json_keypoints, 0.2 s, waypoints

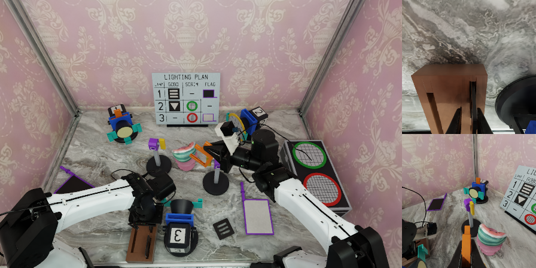R 313 -72 272, 47 86 -21, 86 -49 -10, 8. L 161 122 55, 2 3 -100, -5 -100 -3, 17. Camera -127 -39 879, 63 -1 -77, -1 -100 1
{"right": {"points": [257.1, -175.0, 297.4, 300.9, -65.0, 273.2, 325.0, -78.8, 270.5]}, "left": {"points": [159.4, 119.4, 174.6, 160.3, 103.9, 54.2, 162.1, 141.0, 55.1]}}

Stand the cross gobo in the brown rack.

{"right": {"points": [257.0, -175.0, 297.4, 304.2, -67.0, 272.9, 321.5, -76.9, 270.9]}, "left": {"points": [159.9, 117.7, 181.1, 159.7, 99.5, 61.0, 162.0, 136.8, 61.2]}}
